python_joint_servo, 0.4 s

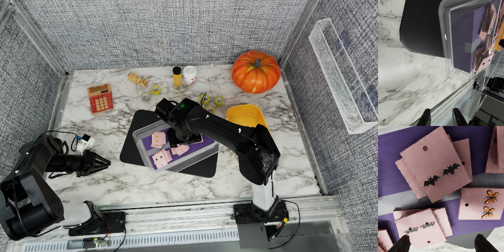R joints 48 112 95 -70 5 38, 267 -34 105, 9 -2 -100, 16 -99 4, 65. L joints 26 83 46 -73 47 25, 194 266 101, 12 -76 -64, 12 -63 77, 24. Camera -87 -25 889, 47 -3 -88, -6 -100 0
right.servo_j([0.833, 1.950, 1.651, -1.220, 0.083, 0.656])
right.gripper.move(0.065)
left.servo_j([0.458, 1.457, 0.803, -1.270, 0.820, 0.444])
left.gripper.move(0.024)

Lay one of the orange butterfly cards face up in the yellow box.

right.servo_j([0.711, 1.881, 1.606, -1.187, 0.068, 0.562])
right.gripper.move(0.064)
left.gripper.move(0.025)
